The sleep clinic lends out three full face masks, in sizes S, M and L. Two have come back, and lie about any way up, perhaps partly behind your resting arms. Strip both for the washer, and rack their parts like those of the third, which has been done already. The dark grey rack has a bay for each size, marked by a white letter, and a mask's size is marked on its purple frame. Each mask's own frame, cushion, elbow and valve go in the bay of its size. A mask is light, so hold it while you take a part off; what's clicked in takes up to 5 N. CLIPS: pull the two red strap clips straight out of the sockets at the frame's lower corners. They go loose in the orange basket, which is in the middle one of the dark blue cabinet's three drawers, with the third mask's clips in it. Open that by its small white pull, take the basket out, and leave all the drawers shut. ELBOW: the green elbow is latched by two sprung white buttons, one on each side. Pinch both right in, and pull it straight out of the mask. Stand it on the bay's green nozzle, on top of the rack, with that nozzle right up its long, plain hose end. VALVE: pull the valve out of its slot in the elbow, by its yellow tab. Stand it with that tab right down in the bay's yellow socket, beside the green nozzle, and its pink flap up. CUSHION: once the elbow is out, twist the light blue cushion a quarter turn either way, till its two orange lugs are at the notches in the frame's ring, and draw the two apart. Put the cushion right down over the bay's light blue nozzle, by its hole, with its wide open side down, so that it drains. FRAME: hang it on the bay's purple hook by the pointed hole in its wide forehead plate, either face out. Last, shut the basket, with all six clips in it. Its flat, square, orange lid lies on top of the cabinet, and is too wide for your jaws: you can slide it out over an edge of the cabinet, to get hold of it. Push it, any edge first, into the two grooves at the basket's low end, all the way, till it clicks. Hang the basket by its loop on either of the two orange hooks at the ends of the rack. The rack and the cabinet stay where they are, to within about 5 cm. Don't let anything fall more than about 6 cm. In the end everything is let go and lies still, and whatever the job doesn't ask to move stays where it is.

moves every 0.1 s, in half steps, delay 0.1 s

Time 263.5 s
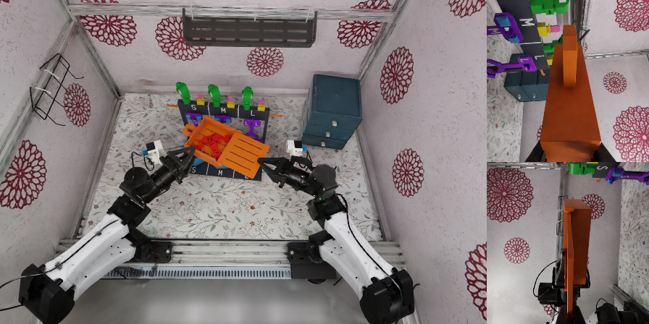C562 R514669344410499544500600502003 L465670353563501577504400497036

R477472519510500507498 L503500498
R474476519512502509498 L505500496
R469486523509504508498 L506500495
R466492525506506508498 L506498495
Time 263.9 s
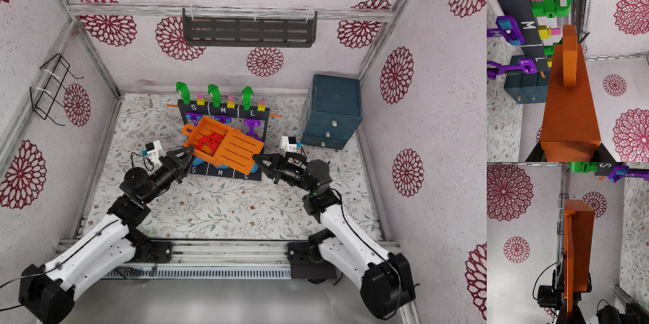C562 R509669347409498542499600503003 L464670353562501578503400498036

R460490527505506506498 L505500496
R459486528504506505498 L505498496
R455482531505506504498 L503494498
R455480531504506502498 L502494499
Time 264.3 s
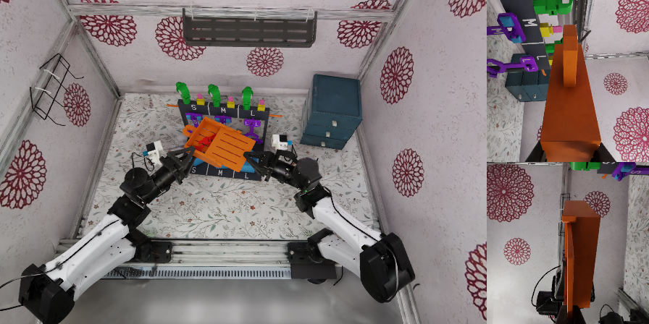C562 R503670350409496542497600502003 L465671353563501577504400498036

R454482529504506502498 L502494499
R453486525503504500498 L502494499
R469488518 L500494500
R484488512 L500494500
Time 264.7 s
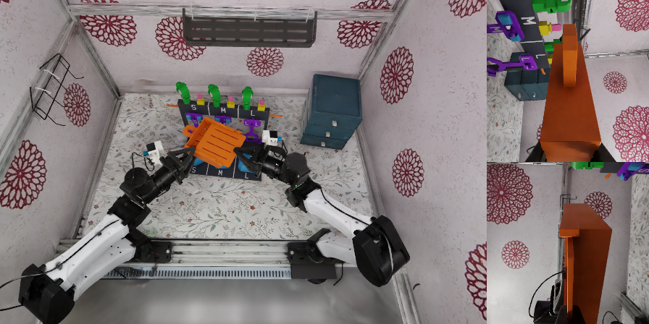C562 R495669353410496542497600502003 L465671353564501577504400498036

R495490506 L498496501
R496490505 L498496501
R496490505 L498496501
R496490505 L500496500
